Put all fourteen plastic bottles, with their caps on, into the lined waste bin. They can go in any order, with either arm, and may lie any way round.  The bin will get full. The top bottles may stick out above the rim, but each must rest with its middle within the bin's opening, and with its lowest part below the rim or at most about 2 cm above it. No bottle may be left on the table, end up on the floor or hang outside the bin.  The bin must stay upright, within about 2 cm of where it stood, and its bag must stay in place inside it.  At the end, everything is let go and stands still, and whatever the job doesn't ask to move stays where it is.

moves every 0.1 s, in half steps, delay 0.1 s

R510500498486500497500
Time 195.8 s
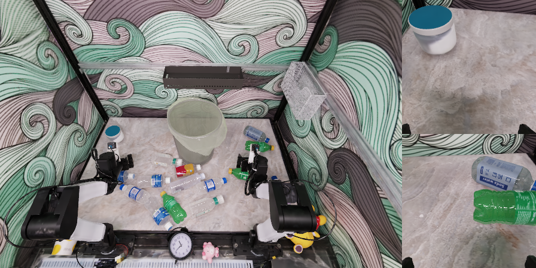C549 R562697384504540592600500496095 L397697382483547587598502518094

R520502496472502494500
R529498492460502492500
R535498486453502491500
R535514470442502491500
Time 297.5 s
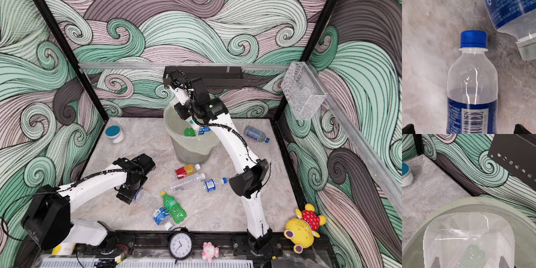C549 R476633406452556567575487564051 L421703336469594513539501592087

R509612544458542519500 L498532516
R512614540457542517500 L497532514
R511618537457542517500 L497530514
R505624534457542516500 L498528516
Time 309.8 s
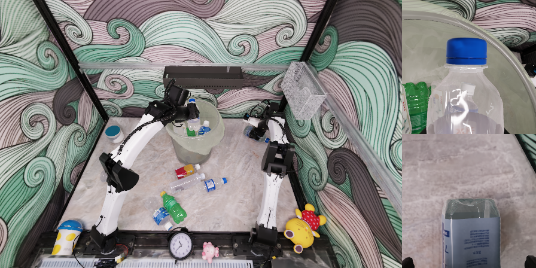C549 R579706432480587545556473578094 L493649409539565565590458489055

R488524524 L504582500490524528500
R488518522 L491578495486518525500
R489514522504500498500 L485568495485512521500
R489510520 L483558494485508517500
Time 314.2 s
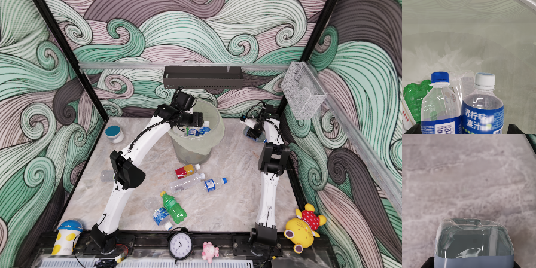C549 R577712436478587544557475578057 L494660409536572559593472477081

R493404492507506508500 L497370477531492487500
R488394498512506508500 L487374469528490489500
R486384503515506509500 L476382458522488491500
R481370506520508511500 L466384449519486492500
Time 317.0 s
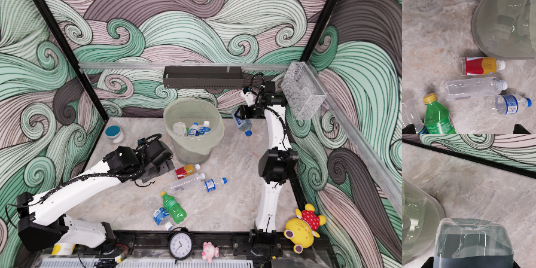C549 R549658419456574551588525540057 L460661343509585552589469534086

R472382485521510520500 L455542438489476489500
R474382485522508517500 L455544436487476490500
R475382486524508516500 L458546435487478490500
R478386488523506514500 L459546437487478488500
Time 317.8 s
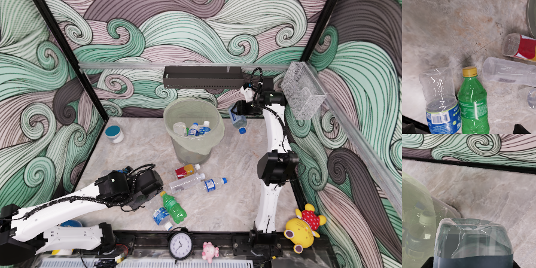C549 R543651418453570554588537530057 L448679323505591541578470556086

R487394490529500508500 L476520469493486494500
R488398492528500506500 L476522467493490494500
R491402493528500506500 L478516472494490496500
R491406493526498506500 L481512475494492496500
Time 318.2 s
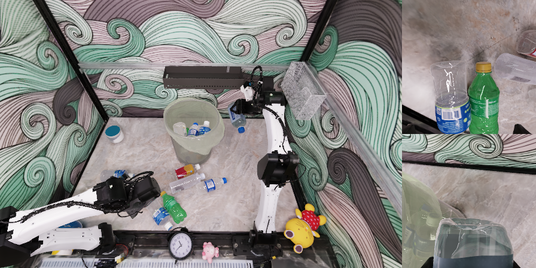C549 R542648417453569554588538529057 L446683320506592538574470560086

R493406492528498504500 L483508479497492497500
R493404492528498504500 L484508481497494497500
R493404492528498504500 L484508481497494497500
R493404492528498504500 L484508483497494499500
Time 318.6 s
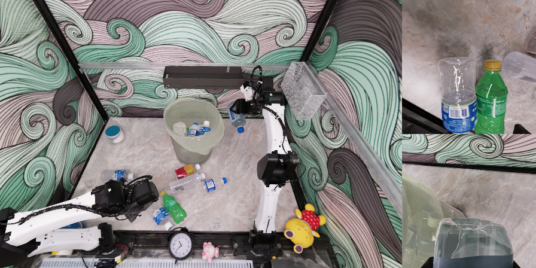C549 R542648417452569555588538528057 L445685317506593536571470563086

R492408490526498505500 L484508483
R492412490526498505500 L487504488
R494412491526498505500 L488498492
R494412491526498505500 L490494496
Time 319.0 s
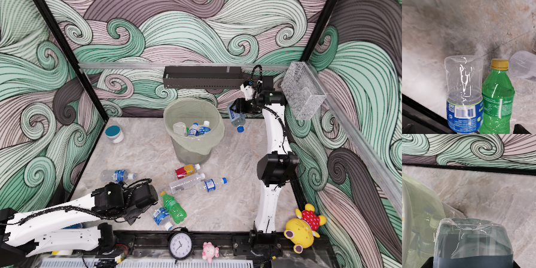C549 R541647417452568555588539528057 L444687315506593536570471565086

R494412491527498502500 L490496496
R494412491527498502500 L490496496
R495418493525498503500 L490494496
R496436495520498502500 L490496496
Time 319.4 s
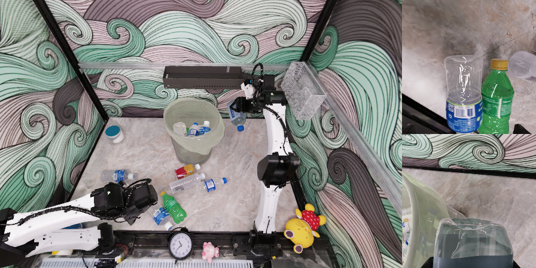C549 R541640416452564559587538531057 L444686315507593536570470565086

R498466501512498502500 L490498496
R500500504 L492500497
R501518508 L496500500
R503522507
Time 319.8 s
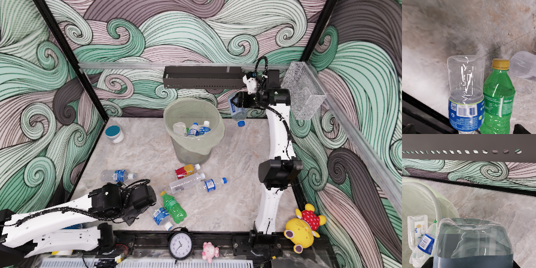C549 R540633415450559564587536534057 L443686314506593535570471565086

R503522507
R503522507
R503522507
R502518506
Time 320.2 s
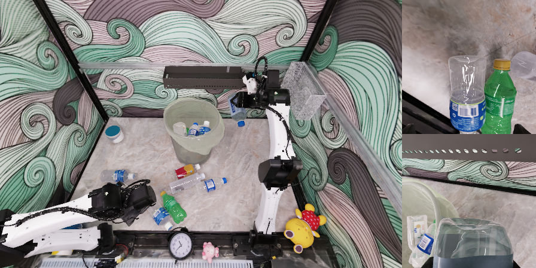C549 R540635416450560563587536534057 L443686314506593535570471565086

R503510501
R502504499
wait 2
R488478492499508509500 L502508504
R472452483499514518500 L501516508
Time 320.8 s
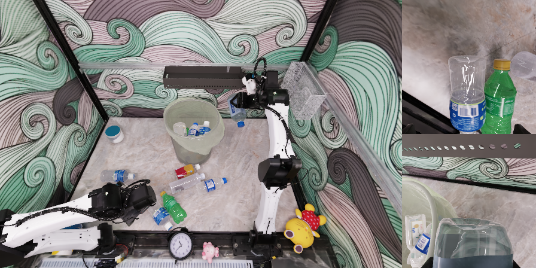C549 R540636416450560562587537533057 L443686314506593535570471565086

R464436480500516522500 L502520510
R446414474504520524500 L504524509
R437398474507522527500 L505524513
R438394476511524526500 L507524512
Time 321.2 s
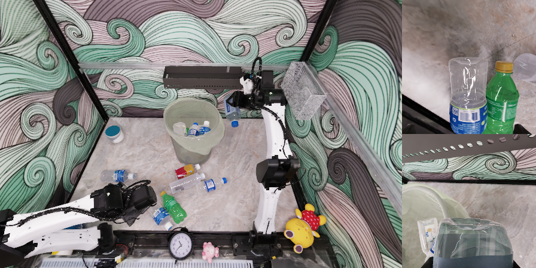C549 R534634415449560562585547525057 L443689315505593536570471565086

R430408483511524526500 L508528514
R428428493505524524500 L508530514
R425446501503522523500 L508532514
R426474509500520517500 L508532514
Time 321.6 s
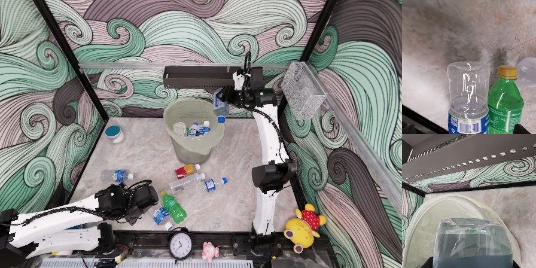C549 R521625413447554566580557518057 L443693317505593536570471566086

R428498519498518512500 L510532513
R433522525496518506500 L510532513
R438544528494514500500 L512532513498504496500
R442552526494512496500 L512532514498504496500
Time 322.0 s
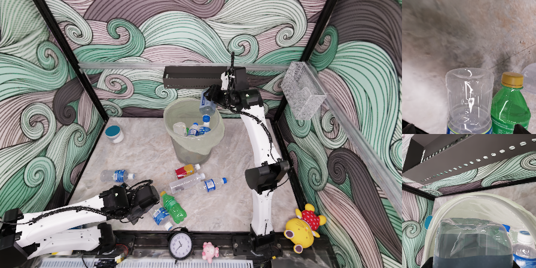C549 R506627413448554566578562511057 L443698319504593536570471566086

R446554522493510492500 L513532512498504496500
R447558517494508490500 L515532511498506494500
R447562513493504488500 L515532511498506494500
R450558505493504488500 L513532512498504494500
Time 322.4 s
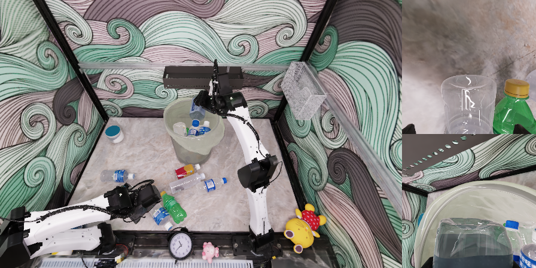C549 R497637415450560563580559507057 L443702321504593537570471566086

R454562504492502486500 L515532509498504494500
R454568504492502486500 L515530509498504494500
R455568501492500486500 L514528507496504495500
R472542501495502489500 L513520505496504495500
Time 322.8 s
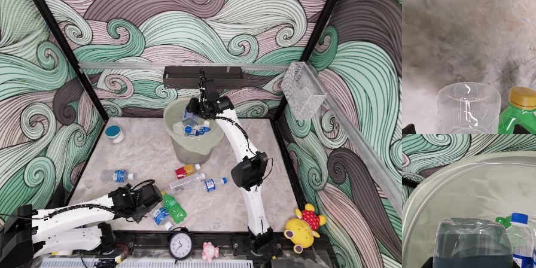C549 R487649414454567558584554505056 L443707322503593537570472566086

R479540502495502489500 L510520504496504495500
R486538503496504491500 L510520504498504494500
R486536503496504491500 L508522503497504497500
R486536502497502493500 L507520501497504497500
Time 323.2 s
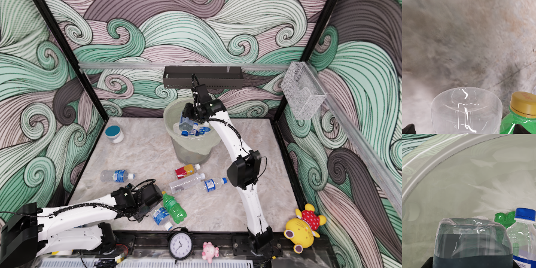C549 R484655414456570556586551504056 L444709323504593537570471566086

R486536502495502493500 L510516503497504497500
R490528502497502493500 L509512501496504495500
R494524502498502494500 L506512500496504495500
R498518501498502494500 L506512498497504497500
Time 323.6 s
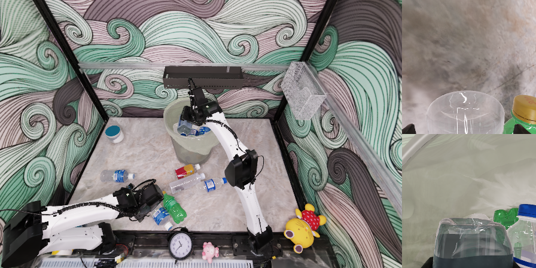C549 R481662414457573553587549503056 L444711324504593537570471565086

R500512500 L506512498497504497500
R500518500498502494500 L506512498497504497500
R500518500498502494500 L506510498
R500518500498502494514 L504512498495504498494
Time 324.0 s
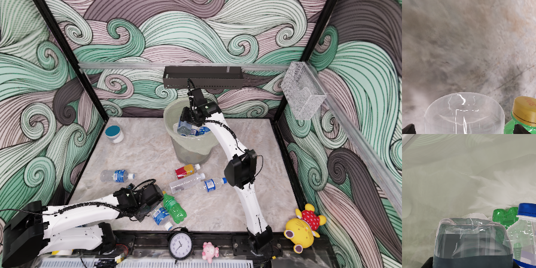C549 R481662414457574552587549502056 L444711324505593537570470565086

R500518500498502496514 L504514498495504498494
R500516500498502496510 L504514498495504498488
R500514500 L505512496497504497488
L505508496497502497488
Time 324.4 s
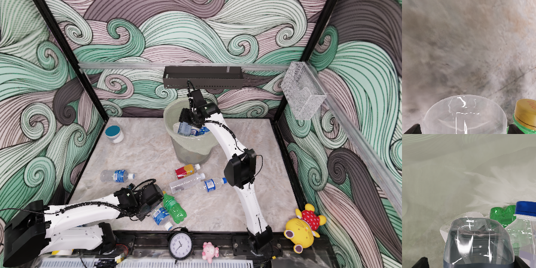C549 R481665414458575551588548501070 L444712325505593537570471565071

L505508496497502497488
L505506496497502497488
L505506496497502497488
L505506496497502497488
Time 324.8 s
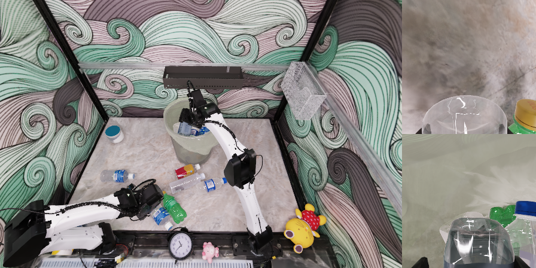C549 R481665414458575551588548501070 L444712325505593537570470565060

L503506497496502500488
L502506495496502500494
L500506496496502500494
L500506496496502500494
